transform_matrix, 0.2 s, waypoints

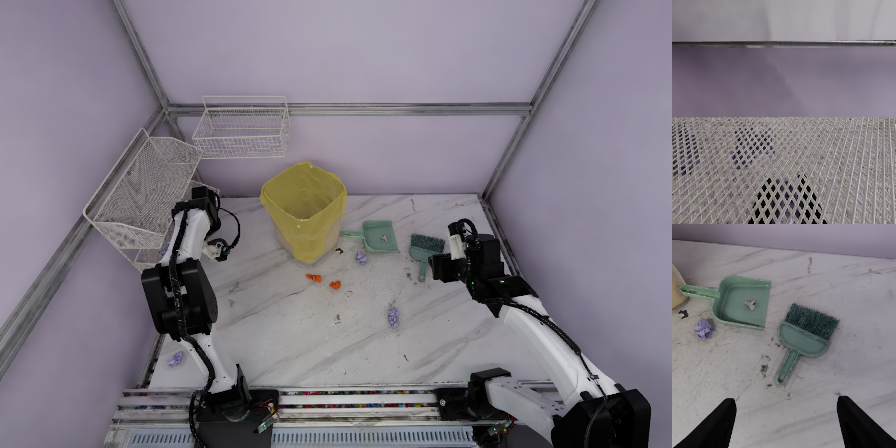R 325 -247 189, 74 13 -66, 17 -99 0, 72. L 362 510 176, -1 72 -70, -100 0 2, 13. Camera -127 61 904, 63 -1 -78, -1 -100 0
right matrix: 0.650 0.169 0.740 0.325 0.113 -0.986 0.126 -0.247 0.751 0.001 -0.660 0.189; gripper: 0.072
left matrix: -0.012 -1.000 -0.011 0.362 -0.696 0.001 0.718 0.510 -0.718 0.016 -0.696 0.176; gripper: 0.013

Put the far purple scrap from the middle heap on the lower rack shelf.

right matrix: 0.650 0.169 0.741 0.325 0.113 -0.986 0.127 -0.247 0.751 0.001 -0.660 0.189; gripper: 0.073
left matrix: -0.003 -1.000 -0.012 0.361 -0.687 -0.007 0.727 0.512 -0.727 0.010 -0.687 0.179; gripper: 0.000
